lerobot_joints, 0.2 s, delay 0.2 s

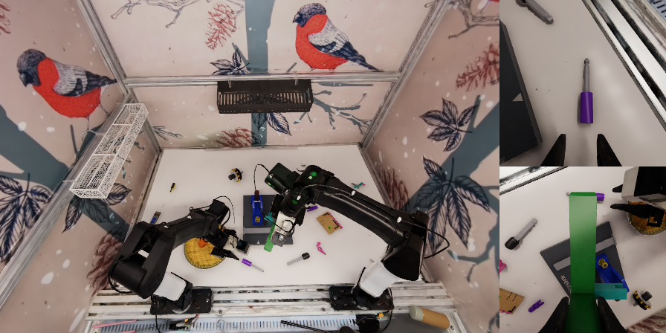R joints 51 95 94 -77 -6 -106, 199 -31 214, 3 22 -98, 38 90 22, 24. L joints -26 86 37 -39 40 90, 146 114 49, -26 -59 -76, -90 43 -3, 28. Camera -119 63 883, 64 0 -77, -2 -100 -1
{"right_j1.pos": 51.4, "right_j2.pos": 94.9, "right_j3.pos": 94.0, "right_j4.pos": -77.2, "right_j5.pos": -5.8, "right_j6.pos": -105.8, "right_grip.pos": 27, "left_j1.pos": -26.3, "left_j2.pos": 85.6, "left_j3.pos": 36.7, "left_j4.pos": -38.8, "left_j5.pos": 40.2, "left_j6.pos": 89.8, "left_grip.pos": 32}

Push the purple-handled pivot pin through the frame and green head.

{"right_j1.pos": 51.4, "right_j2.pos": 94.9, "right_j3.pos": 94.0, "right_j4.pos": -77.2, "right_j5.pos": -5.8, "right_j6.pos": -105.8, "right_grip.pos": 0, "left_j1.pos": -26.7, "left_j2.pos": 85.9, "left_j3.pos": 36.8, "left_j4.pos": -39.5, "left_j5.pos": 39.8, "left_j6.pos": 89.3, "left_grip.pos": 32}
